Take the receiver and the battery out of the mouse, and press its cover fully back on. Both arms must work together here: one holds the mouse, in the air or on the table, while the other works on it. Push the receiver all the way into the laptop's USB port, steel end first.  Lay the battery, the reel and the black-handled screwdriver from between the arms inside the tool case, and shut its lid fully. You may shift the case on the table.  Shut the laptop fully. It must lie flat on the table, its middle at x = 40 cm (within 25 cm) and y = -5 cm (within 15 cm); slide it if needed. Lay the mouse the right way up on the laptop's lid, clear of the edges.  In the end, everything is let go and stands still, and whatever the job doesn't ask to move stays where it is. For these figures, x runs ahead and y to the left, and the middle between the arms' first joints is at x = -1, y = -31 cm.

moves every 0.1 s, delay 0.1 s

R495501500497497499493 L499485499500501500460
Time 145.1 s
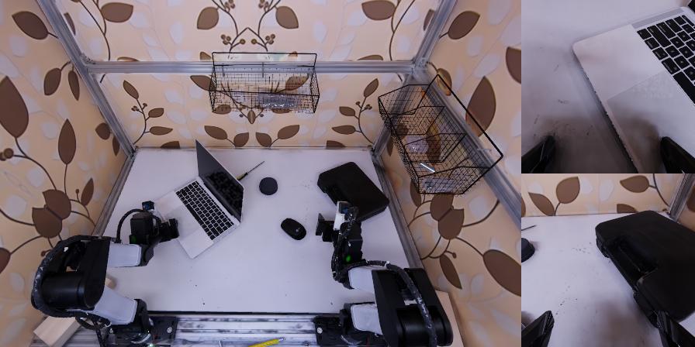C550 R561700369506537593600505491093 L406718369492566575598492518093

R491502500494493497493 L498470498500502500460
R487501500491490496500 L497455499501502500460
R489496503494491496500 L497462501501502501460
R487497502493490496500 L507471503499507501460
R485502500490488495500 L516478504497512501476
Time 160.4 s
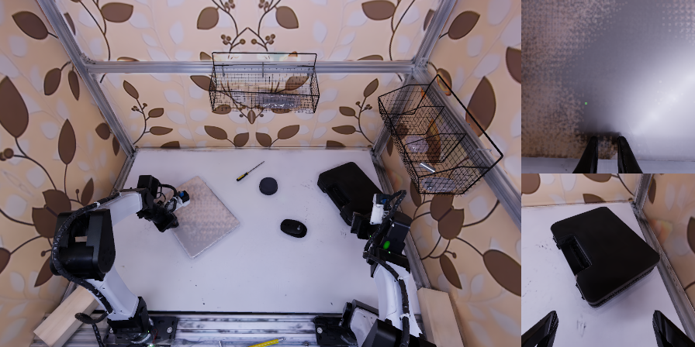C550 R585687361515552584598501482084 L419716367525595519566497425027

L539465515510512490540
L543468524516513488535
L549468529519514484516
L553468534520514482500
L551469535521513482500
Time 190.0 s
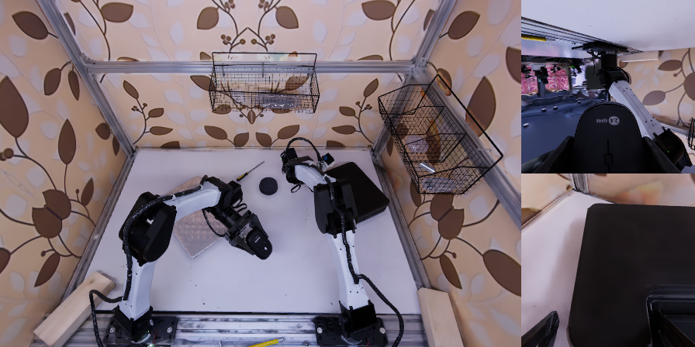C550 R564709415577556531538499408082 L497686334574529439564498577057

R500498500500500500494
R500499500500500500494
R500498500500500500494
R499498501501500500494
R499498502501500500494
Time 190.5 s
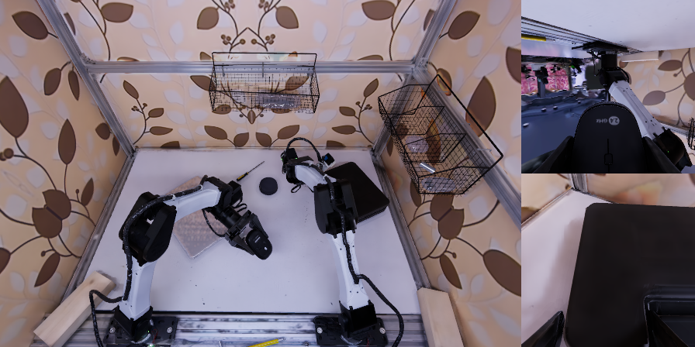C550 R565709415577556531538498408071 L497686334574529439564498577057

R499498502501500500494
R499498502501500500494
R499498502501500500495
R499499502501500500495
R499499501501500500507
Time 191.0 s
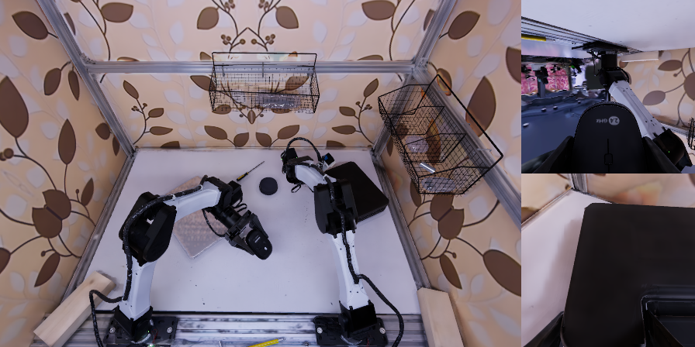C550 R565709415577556530538497408066 L497686334574529439564498577057

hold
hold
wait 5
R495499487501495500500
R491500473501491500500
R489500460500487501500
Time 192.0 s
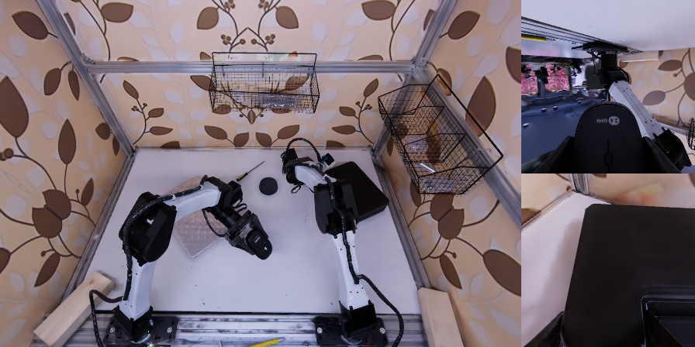C550 R565709414577554533540499408066 L497686334574529439564498577057

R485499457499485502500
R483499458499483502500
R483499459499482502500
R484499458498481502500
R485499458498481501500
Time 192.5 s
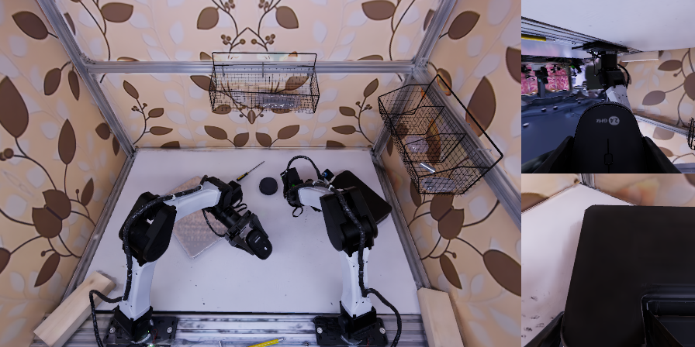C550 R560709396570554547555501417066 L497686334574529439564498577057

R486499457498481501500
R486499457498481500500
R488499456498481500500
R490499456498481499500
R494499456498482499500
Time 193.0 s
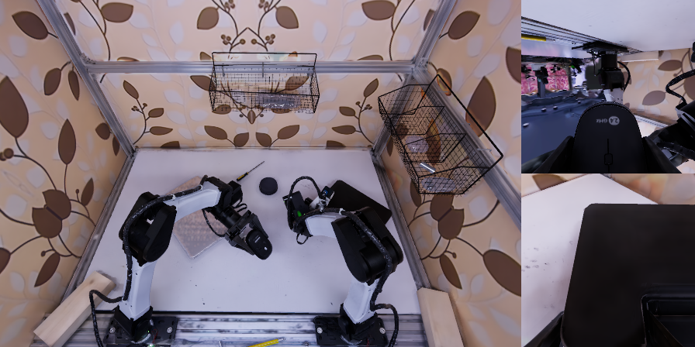C550 R556709379557555560572501431066 L497686334574529439564498577057

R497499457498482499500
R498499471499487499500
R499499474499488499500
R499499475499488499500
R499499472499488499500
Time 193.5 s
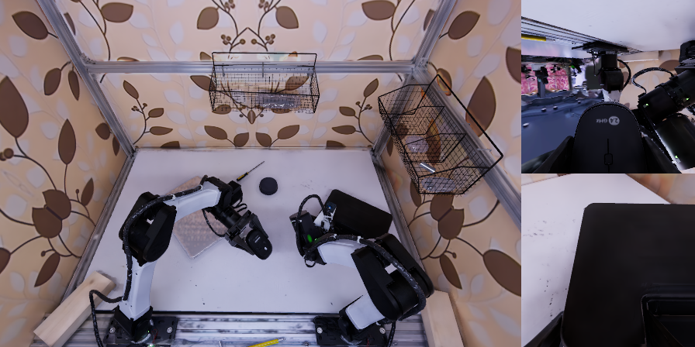C550 R555709365546556569583501444066 L497686334574529439564498577057

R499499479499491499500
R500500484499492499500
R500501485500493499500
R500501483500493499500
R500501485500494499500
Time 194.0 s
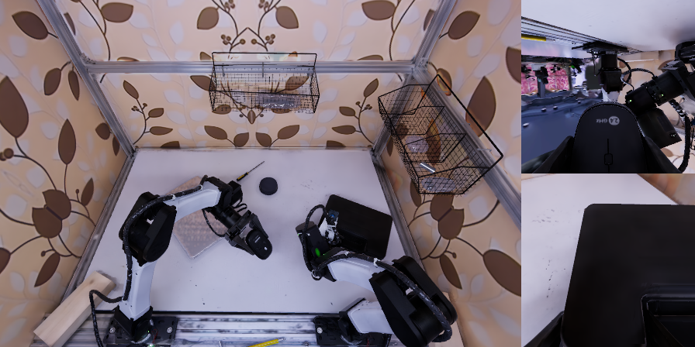C550 R555709358539556573588501453066 L497686334574529439564498577057

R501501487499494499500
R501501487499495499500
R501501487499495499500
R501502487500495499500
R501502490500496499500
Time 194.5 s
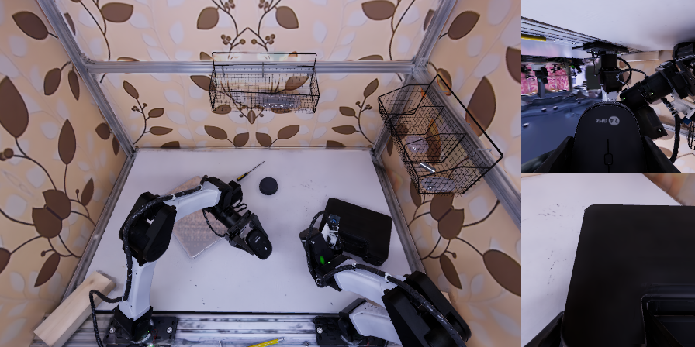C550 R555708354535556575591501458066 L497686334574529439564498577057

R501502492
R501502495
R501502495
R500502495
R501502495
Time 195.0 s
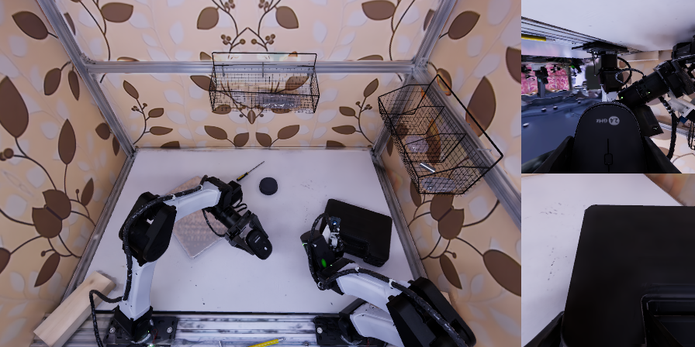C550 R555708353534556576591501459066 L497686334574529439564498577057

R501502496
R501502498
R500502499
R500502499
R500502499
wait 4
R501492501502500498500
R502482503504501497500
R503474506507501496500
